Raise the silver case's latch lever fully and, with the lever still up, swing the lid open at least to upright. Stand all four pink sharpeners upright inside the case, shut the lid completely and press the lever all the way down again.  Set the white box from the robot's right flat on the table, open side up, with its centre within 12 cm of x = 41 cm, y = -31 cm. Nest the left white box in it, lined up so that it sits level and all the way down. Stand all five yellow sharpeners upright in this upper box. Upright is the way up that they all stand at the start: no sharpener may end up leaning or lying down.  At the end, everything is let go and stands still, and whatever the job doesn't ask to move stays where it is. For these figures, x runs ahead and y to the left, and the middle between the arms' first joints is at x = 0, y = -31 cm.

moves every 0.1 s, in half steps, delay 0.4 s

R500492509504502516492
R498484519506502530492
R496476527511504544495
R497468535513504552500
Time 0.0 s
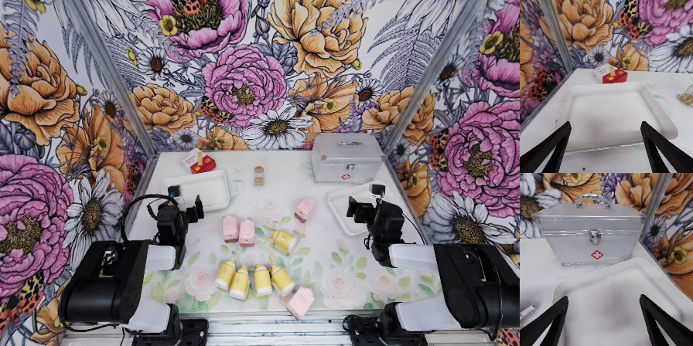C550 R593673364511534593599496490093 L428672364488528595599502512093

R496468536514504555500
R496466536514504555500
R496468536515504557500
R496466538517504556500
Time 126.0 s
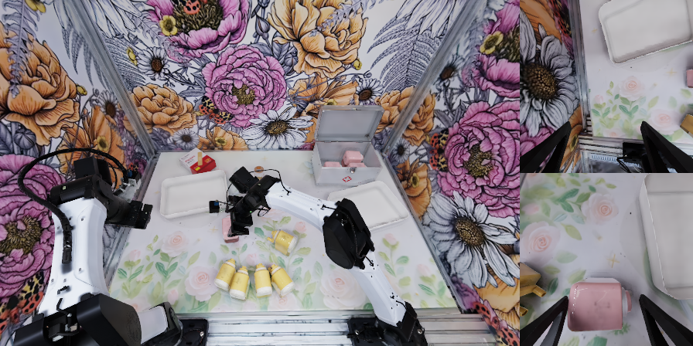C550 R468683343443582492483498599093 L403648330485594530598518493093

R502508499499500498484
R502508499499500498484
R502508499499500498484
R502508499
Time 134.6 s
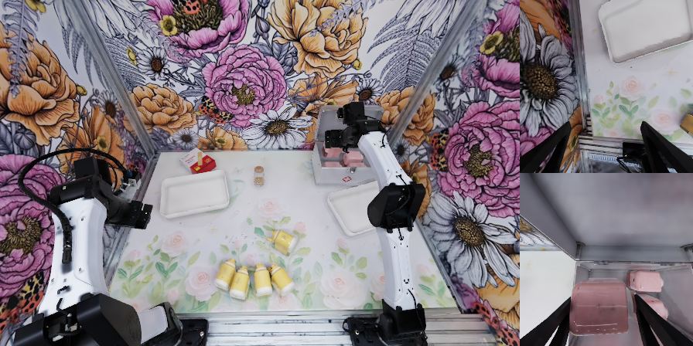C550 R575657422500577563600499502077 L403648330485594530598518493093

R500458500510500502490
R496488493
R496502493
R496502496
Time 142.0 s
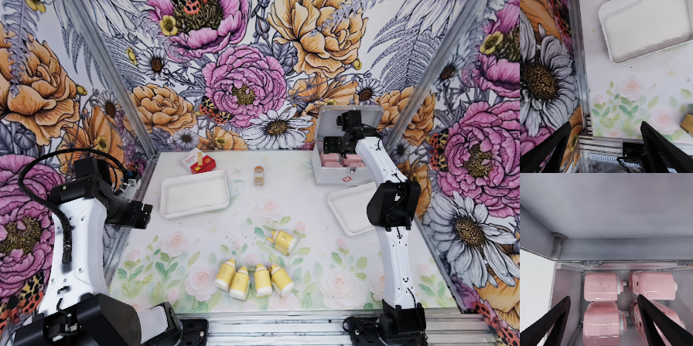C550 R578668424500580560600500500087 L403648330485594530598518493093

R496416466521524532492
R498424479521528538500
R500428487524532544500
R503426487525534546500
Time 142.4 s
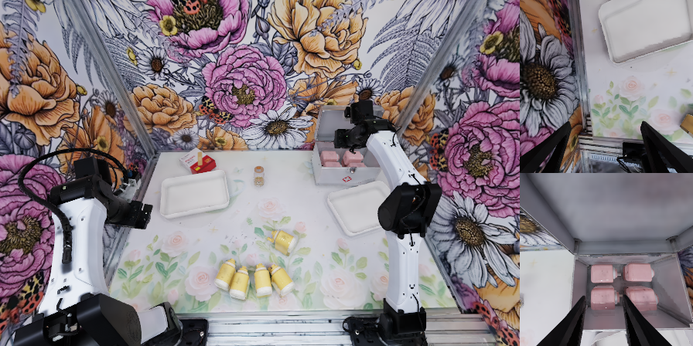C550 R578652416499577564600503498046 L403648330485594530598518493093

R503426487526534547500
R501418488528534547500
R501416488529534546500
R501418488529536546500
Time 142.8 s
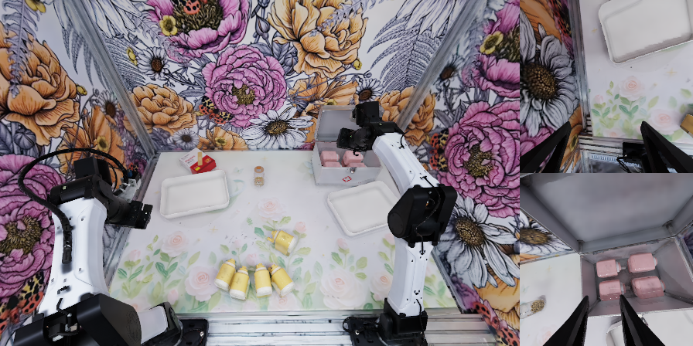C550 R578649411496575566597518485041 L403648330485594530598518493093

R503420487528536547500
R505420488529536548500
R507420487529536548500
R506422486528536547500
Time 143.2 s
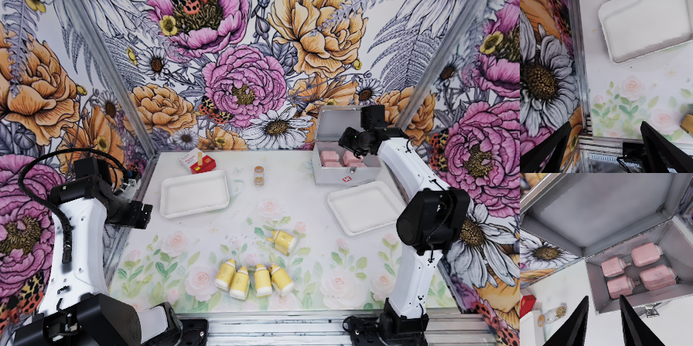C550 R578647409493571570588538471041 L403648330485594530598518493093

R506422486528534547500
R505422484528534547500
R507424483528534547500
R507424483528536547500
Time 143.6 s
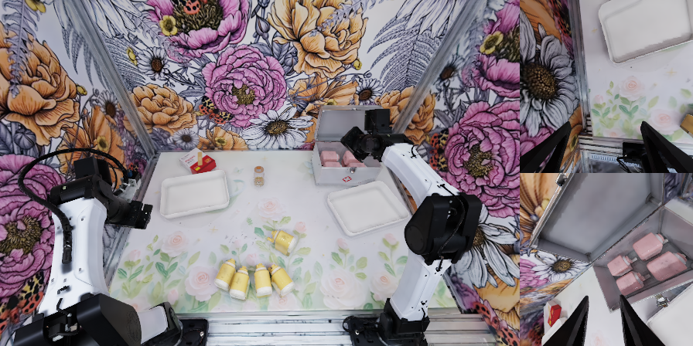C550 R579644407492565575572556459041 L403648330485594530598518493093

R507424483528536547500
R509424482528536547500
R509438482524538544500
R510454484521538543500
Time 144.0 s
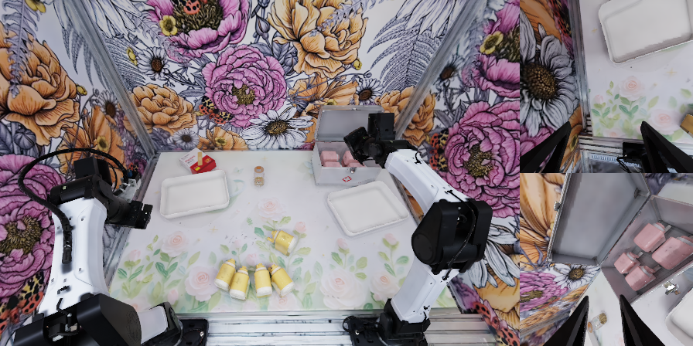C550 R579641404491560580551571452041 L403648330485594530598518493093

R510466488515534535500
R509474491513528527500
R505470493513522521500
R504474494512518514500
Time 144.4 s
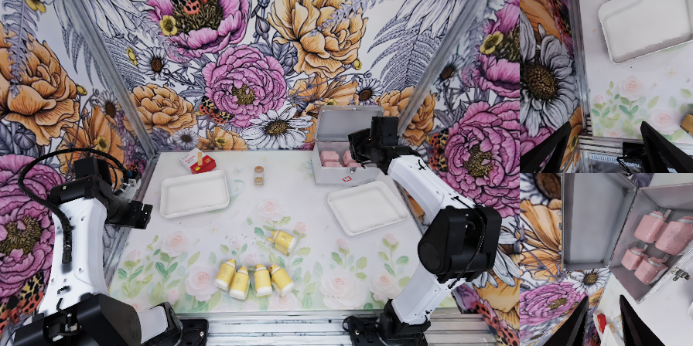C550 R580639402493554584527582450041 L403648330485594530598518493093

R503476492511516513500
R503480492510516511500
R503482492509514509500
R501476493510510506500
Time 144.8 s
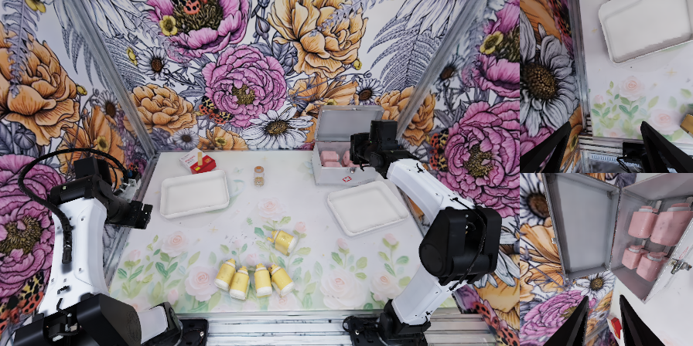C550 R581641402496553585509584447041 L403648330485594530598518493093

R502472495511508504500
R502470495512506501500
R501472493511506499500
R501472493511506499500
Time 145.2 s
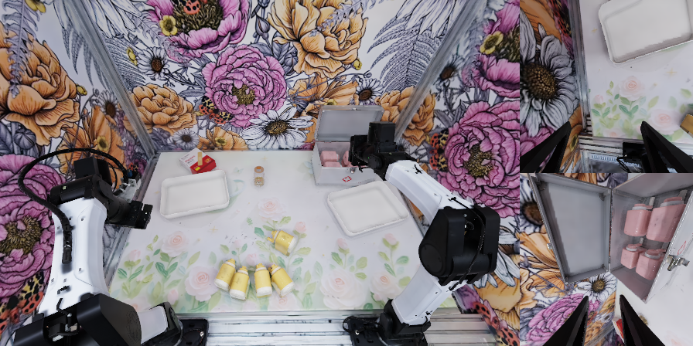C550 R581643401498554584502584446041 L403648330485594530598518493093

R501470493511504499500
R501468493509504500500
R502466495509502500500
R501474497506502499500
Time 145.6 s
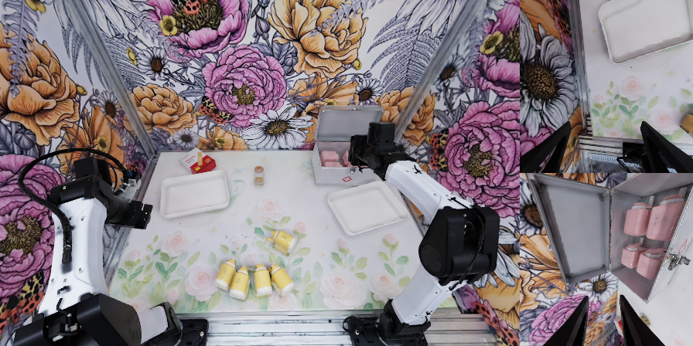C550 R581643401498553585500585447041 L403648330485594530598518493093

R500490500
hold
R498508501
R500508500
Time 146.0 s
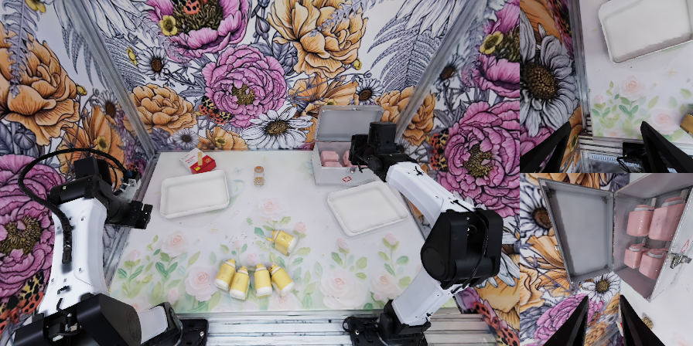C550 R581640401500550587499587450041 L403648330485594530598518493093

R500506500
R498506501
R500506500
R500508500
R498506501
R498506501
R498506501
R499504503
R499504503
hold
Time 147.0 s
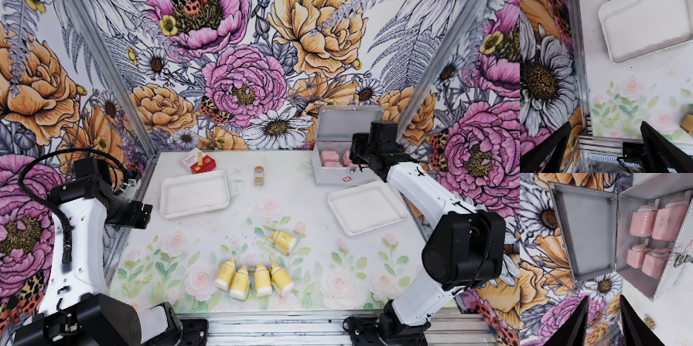C550 R581638401500549587499587451041 L403648330485594530598518493093

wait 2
R499500534509500500500
R498496564518500500500
R499492588529500499500
R500488567524500499500
R504470570533500499500
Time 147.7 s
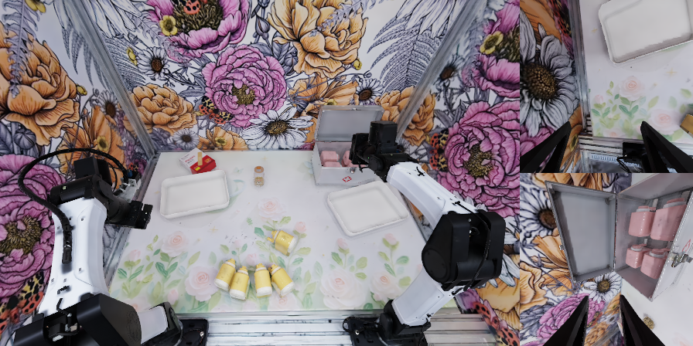C550 R581639401500550587499587450041 L403648330485594530598518493093

R504450576542500499500
R506444575542500499500
R504452579544500498500
R505454582544500498500
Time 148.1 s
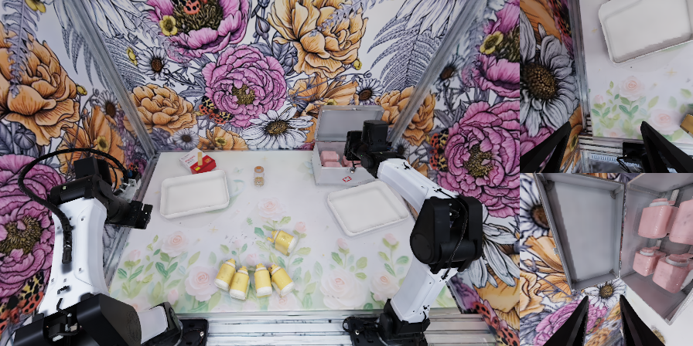C550 R581643411500545589499589455041 L403648330485594530598518493093

R506456571541500497500
R506460571537500497500
R506460571532500497500
R508470574523500497500
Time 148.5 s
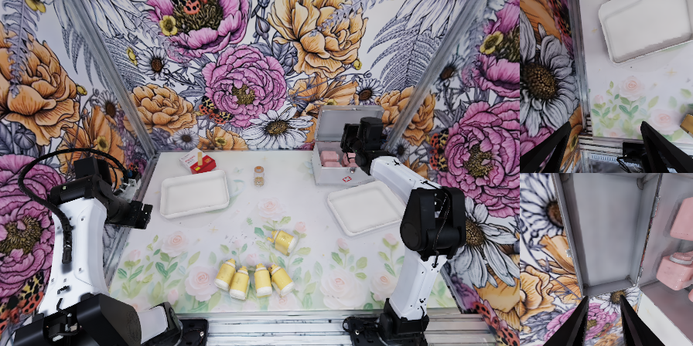C550 R580640423500530595499595470041 L403648330485594530598518493093

R510492569512500496500
R511508562
R512516561
R514498533501500497500
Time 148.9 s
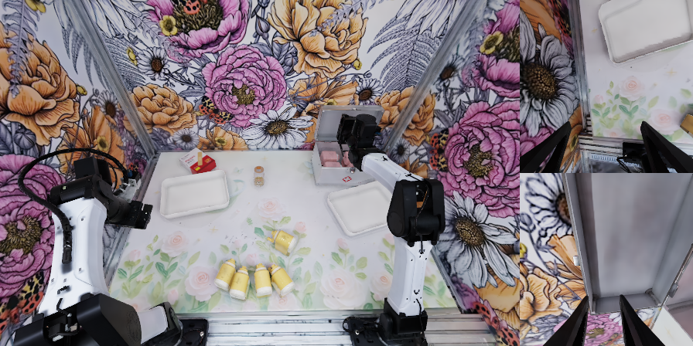C550 R579637435499515599499599485041 L403648330485594530598518493093

R515480504504500498500
R515480490
R513478489
R513474489504498498460
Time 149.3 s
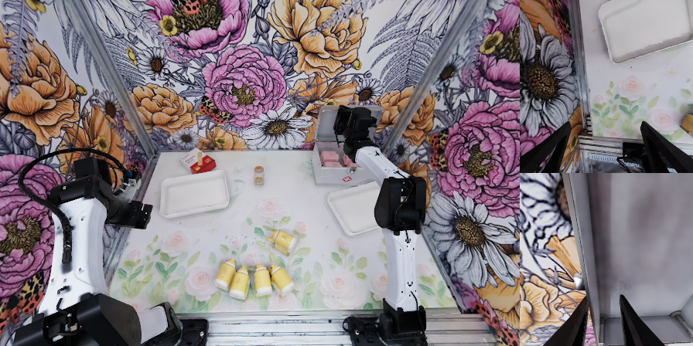C550 R579635446500509600499600491041 L403648330485594530598518493093

R513474489504498498460
R513484489501500497481
R512502492
R514502493
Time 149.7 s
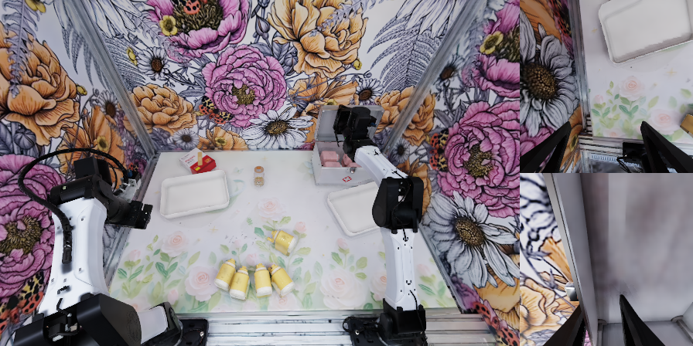C550 R579635447500509600499600491030 L403648330485594530598518493093

R513502496
R511500481507500501498
R509498464518500500498
R506498454528500502498
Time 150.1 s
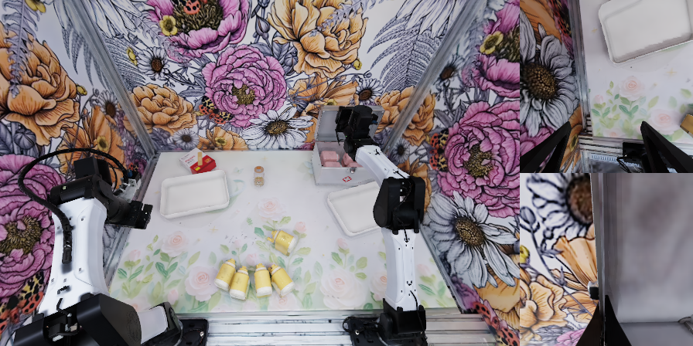C550 R579632446500506600500600494003 L403648330485594530598518493093

R506498454534504501498
R503500456538504501498
R502502454539504503498
R501532462534504501498
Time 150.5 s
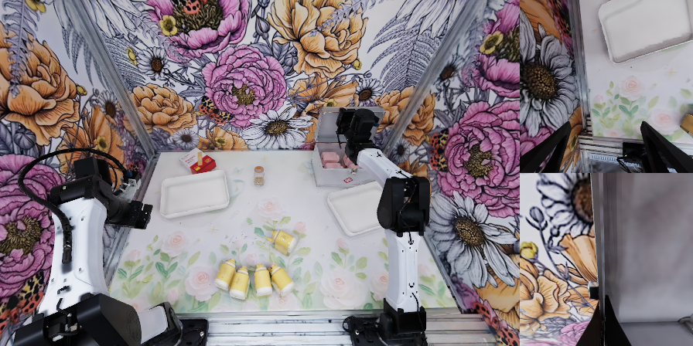C550 R579632442497502600500600498003 L403648330485594530598518493093

R498560470530504501498
R498568483521504501498
R496570479522504500498
R496572473525504501498
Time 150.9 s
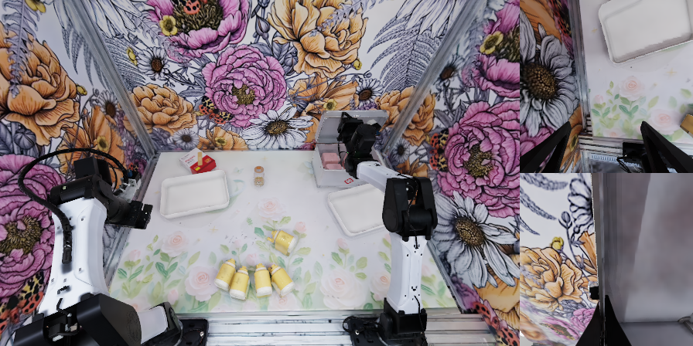C550 R579631434497484599500599516003 L403648330485594530598518493093

R495570480518504500498
R495568494507504501498
R492532515487504502540
R489498528474502502540
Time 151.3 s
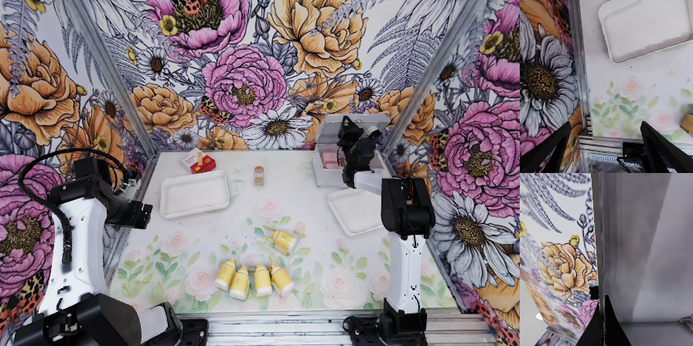C550 R579632429497468595500595532003 L403648330485594530598518493093

R487500536461502502540
R485480532461502502536
R483488533456500502529
R484500535456500502512
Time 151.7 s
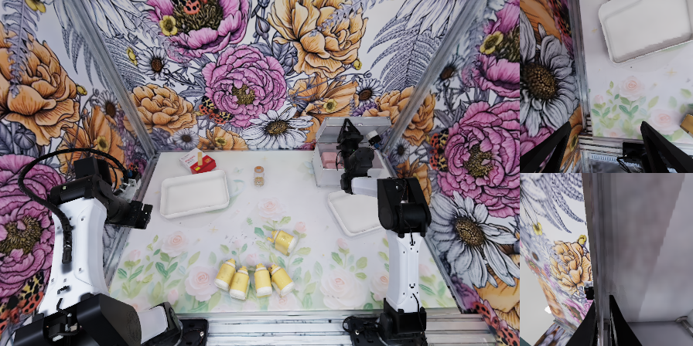C550 R580635427498464593500593536028 L403648330485594530598518493093

R485530537453500501500
R484554535453500501500
R485552528462500501500
R483556493464500500500
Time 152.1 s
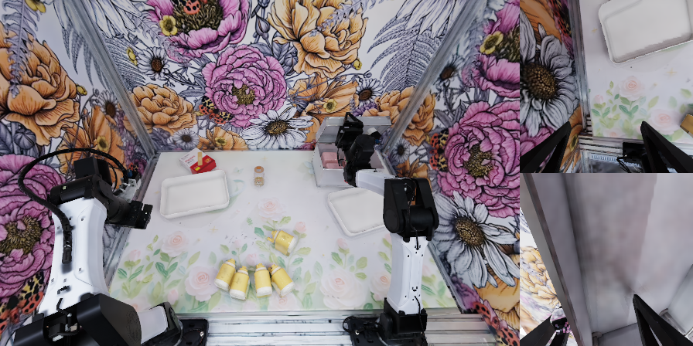C550 R580637432499486599500599514076 L403648330485594530598518493093

R484564463462500501500
R483566457464500500500
R486572445460500500500
R486574440459500498500
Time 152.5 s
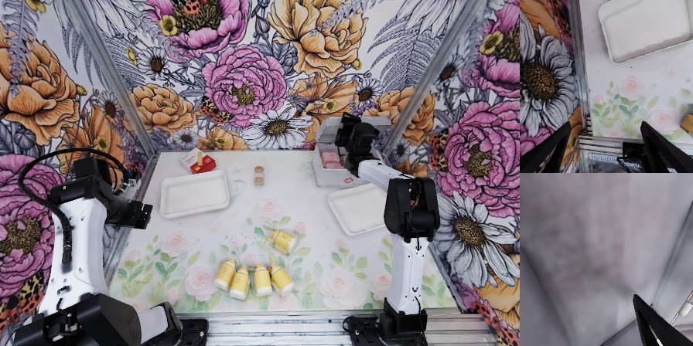C550 R580641435500507600500600493076 L403648330485594530598518493093

R487580428451500496500
R488586426446498491500
R488588426443498488500
R487590424439498490500
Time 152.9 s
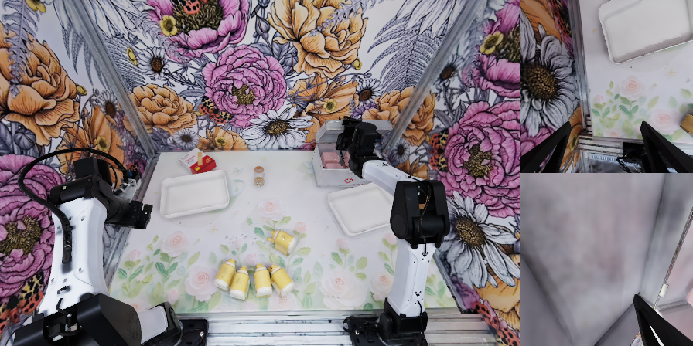C550 R580643428499517598497598483078 L403648330485594530598518493093

R486572431441498494500
R488554436444498495500
R486558440443498497500
R484560441443498497500
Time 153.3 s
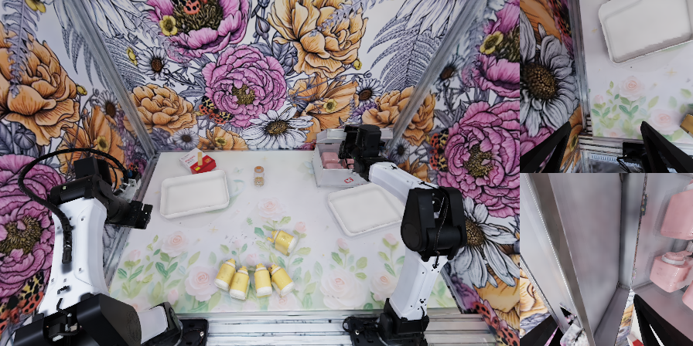C550 R580647418499536593497593464077 L403648330485594530598518493093

R483568439452498497500
R484574441459498498500
R484574445468498498500
R482560455475498499500
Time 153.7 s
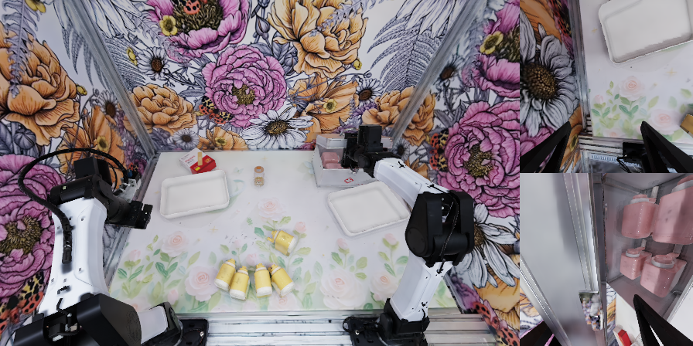C550 R581654409500558581498581442077 L403648330485594530598518493093

R481544471493498499500
R479524490510498502500
R479514502518498500500
R479518504516498501500
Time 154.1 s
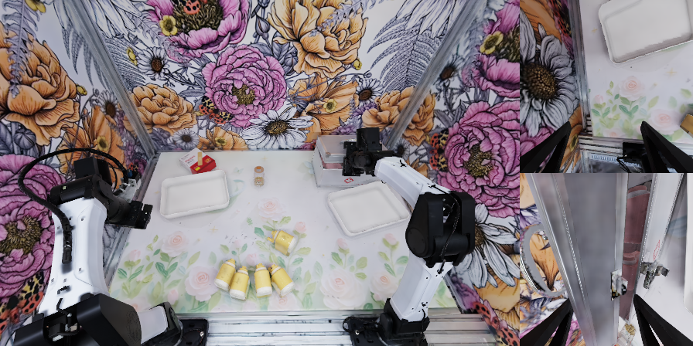C550 R581663400501573569499569427077 L403648330485594530598518493093

R479522504511498499500
R479522502508498498500
R479516502504498500500
R479508504504498498500
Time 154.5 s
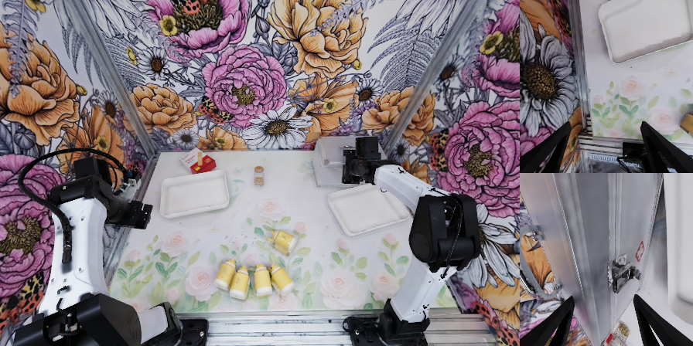C550 R582667397501571570498570429077 L403648330485594530598518493093

R479508504
R479508502
R479508502
R479508502
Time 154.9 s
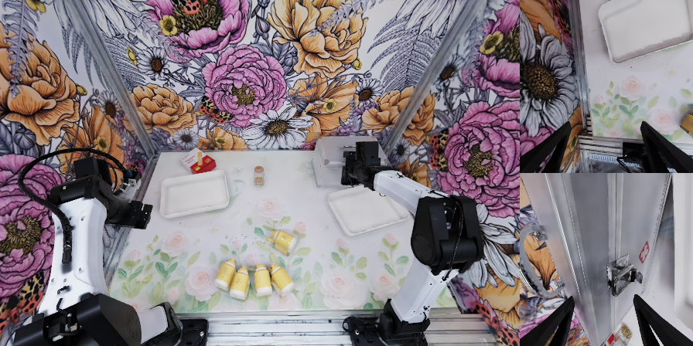C550 R581668398501567575498575433077 L403648330485594530598518493093

R479508502
R479508502
R481508503
R486508503
R495508503
R502508504
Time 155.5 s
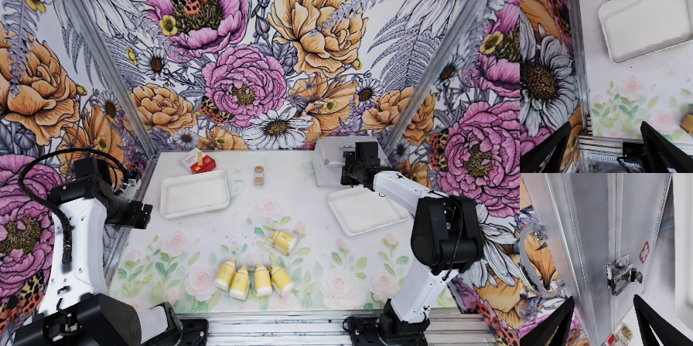C550 R581668398501566575498575434077 L403648330485594530598518493093

R502508504
R502506504
R502508504
R511508490503498501500
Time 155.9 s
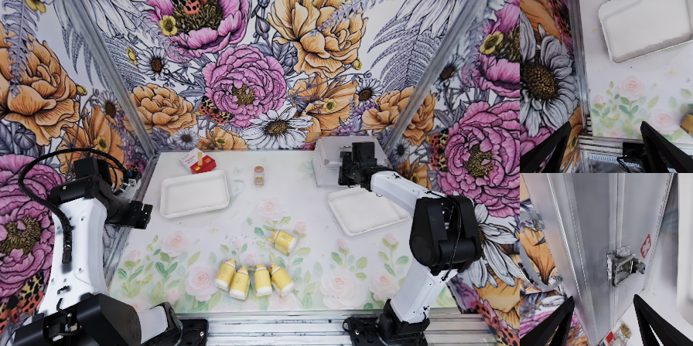C550 R579668397501566575499575434077 L403648330485594530598518493093

R519508475509496500500
R526500458513496500500
R532488444511496499500
R541486426
R548486418
R540486433
R545486455504500498460
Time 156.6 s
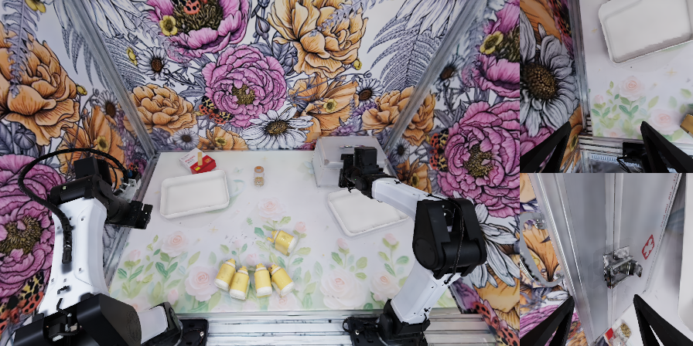C550 R579668396498560580500580440077 L403648330485594530598518493093

R545474482511498499460
R539470494513498498475
R524458517519498497500
R506450535523498497500
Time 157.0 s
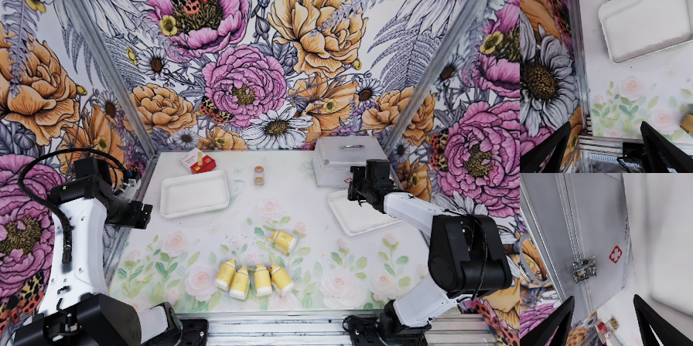C550 R586672383498564577500577436068 L403648330485594530598518493093

R504450543523498497500
R504456538520498499500
R504464536517500498500
R504464534517500498500
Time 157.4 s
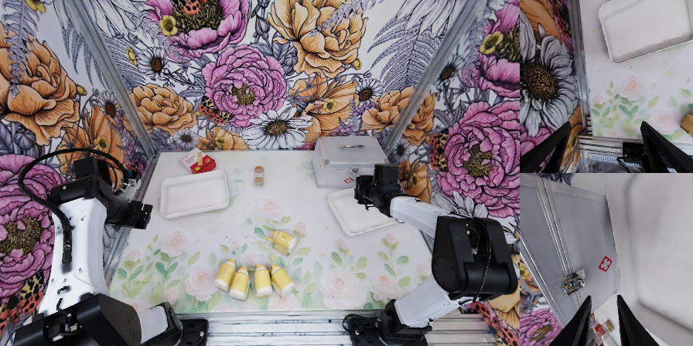C550 R591674381499565576499576435034 L403648330485594530598518493093

R504466534517500498500
R506466535517500498500
R506466535517500498500
R506464535517500498500
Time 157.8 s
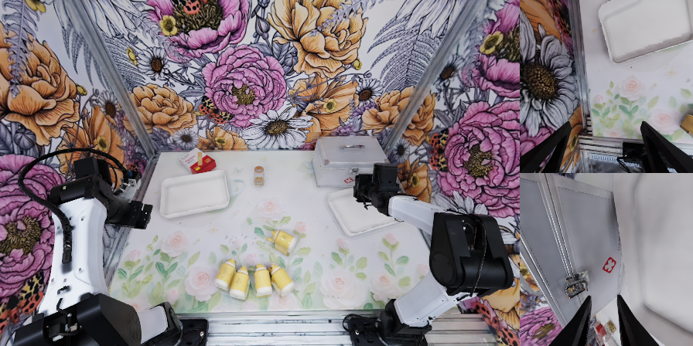C550 R591675383498563578499578437034 L403648330485594530598518493093

R504460531517500498500
R504456527517500498500
R504454525517500498500
R505454524514500497500
